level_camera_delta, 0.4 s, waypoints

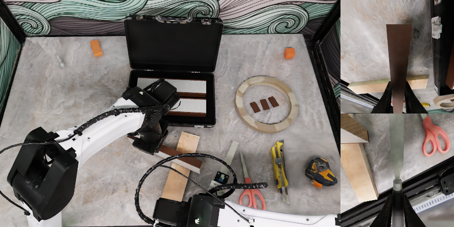R 92 761 81, 13 98 17, 90 -5 -44, 20. L -40 774 280, 11 99 -4, 44 -1 90, 22. Camera 840, 0 89 45, 100 0 0

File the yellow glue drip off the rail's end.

R523493520501498500480 L494469501500501502478
